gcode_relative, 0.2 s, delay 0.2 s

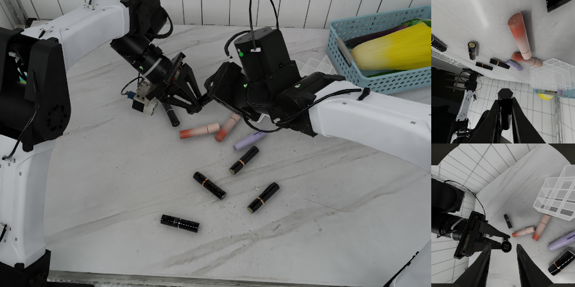R 361 5 173, 61 53 -59, 0 -74 -67, 44. L 368 51 123, -27 -71 -65, 96 -20 -18, 20. Camera -149 -21 728, 57 4 -82, 6 -100 -1

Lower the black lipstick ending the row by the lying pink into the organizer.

T1 G91 G1 X-0.5 Y4.4 Z-6.2 A-0.1 B0.1 C-0.1 S43.8
T2 G91 G1 X0.0 Y0.0 Z0.0 A0.0 B0.0 C0.0 S8.3
